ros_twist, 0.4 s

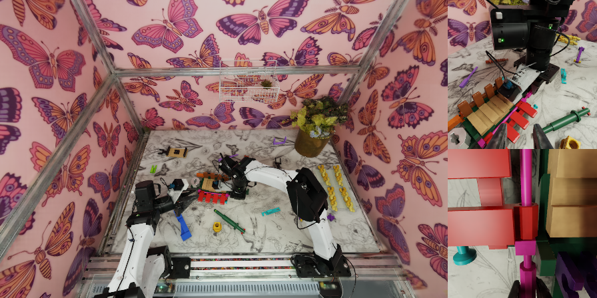R 284 11 39, 2 6 -100, 99 -15 1, 12. L 225 186 184, 48 -84 -27, -87 -50 0, 28. Camera -120 61 885, 63 1 -78, -1 -100 -2

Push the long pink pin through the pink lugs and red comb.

right_twist: {linear: {x: 0.002, y: 0.019, z: 0.001}, angular: {x: 0.00, y: 0.00, z: -0.02}}
right_gripper: {position: 0.010}
left_twist: {linear: {x: 0.000, y: 0.000, z: 0.000}, angular: {x: 0.00, y: 0.00, z: 0.00}}
left_gripper: {position: 0.027}
